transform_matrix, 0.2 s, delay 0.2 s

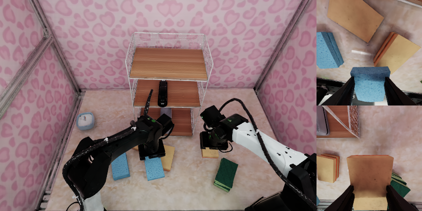R 281 -167 130, 22 4 -97, -3 -100 -5, 56. L 243 88 96, -1 1 -100, 21 -98 -2, 60. Camera -111 55 885, 64 0 -77, 0 -100 -1
right matrix: 0.974 -0.034 0.223 0.281 -0.043 -0.998 0.037 -0.167 0.222 -0.046 -0.974 0.130; gripper: 0.056
left matrix: 0.978 0.210 -0.010 0.243 0.210 -0.978 0.015 0.088 -0.007 -0.017 -1.000 0.096; gripper: 0.060

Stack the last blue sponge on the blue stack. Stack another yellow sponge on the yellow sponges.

right matrix: 0.968 -0.142 0.207 0.258 -0.140 -0.990 -0.026 -0.126 0.208 -0.004 -0.978 0.113; gripper: 0.015
left matrix: 0.979 0.206 0.005 0.249 0.206 -0.979 -0.001 0.132 0.005 0.002 -1.000 0.096; gripper: 0.019
